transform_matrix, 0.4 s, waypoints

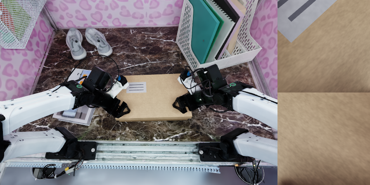R 198 -154 66, 28 45 -85, 53 -81 -25, 89. L 179 111 62, 17 -49 -85, -66 -70 28, 89. Camera -119 1 713, 49 5 -87, 2 -100 -4
right matrix: 0.798 0.534 0.280 0.198 0.382 -0.806 0.451 -0.154 0.467 -0.253 -0.847 0.066; gripper: 0.089
left matrix: 0.733 -0.659 0.169 0.179 -0.515 -0.700 -0.494 0.111 0.444 0.276 -0.853 0.062; gripper: 0.089

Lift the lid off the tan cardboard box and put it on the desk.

right matrix: 0.785 0.550 0.285 0.201 0.383 -0.792 0.475 -0.148 0.487 -0.264 -0.833 0.073
left matrix: 0.711 -0.678 0.188 0.187 -0.511 -0.682 -0.524 0.103 0.483 0.276 -0.831 0.073
